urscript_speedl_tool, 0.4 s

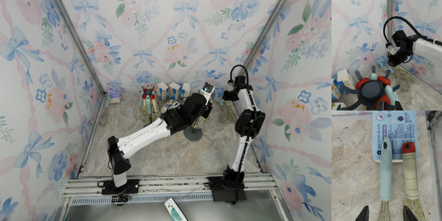R 484 772 707, 2 87 50, 100 0 -4, 39. L 212 490 436, 63 22 75, 77 -2 -64, 14. Camera 913, 2 80 60, 100 -3 0

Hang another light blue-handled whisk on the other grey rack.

speedl(in_tool([-0.008, 0.001, 0.031, 0.00, 0.01, 0.00]), a=5) # right
rq_move(145) # right
speedl(in_tool([0.007, 0.007, 0.006, -0.01, 0.02, 0.00]), a=5) # left
rq_move(204) # left
